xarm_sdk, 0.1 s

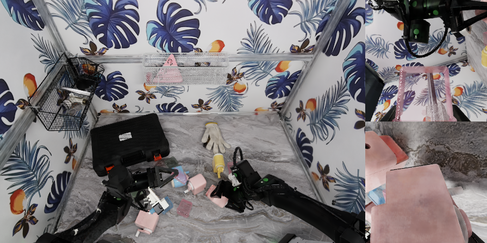R 194 -102 82, 10 53 -84, -35 -77 -53, 78. L 230 79 242, 21 -98 4, 35 4 -93, 54. Camera -96 56 872, 67 -1 -74, -2 -100 0
right.set_servo_cartesian([194.3, -101.5, 82.1, -147.8, 6.3, -20.5])
right.set_gripper_position(720)
left.set_servo_cartesian([230.5, 78.8, 242.4, -87.8, 20.7, -167.2])
left.set_gripper_position(497)

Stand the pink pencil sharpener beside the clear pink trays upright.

right.set_servo_cartesian([186.8, -102.5, 83.4, -151.0, 12.8, -26.2])
right.set_gripper_position(343)
left.set_servo_cartesian([230.6, 78.6, 242.4, -87.8, 20.7, -167.2])
left.set_gripper_position(119)
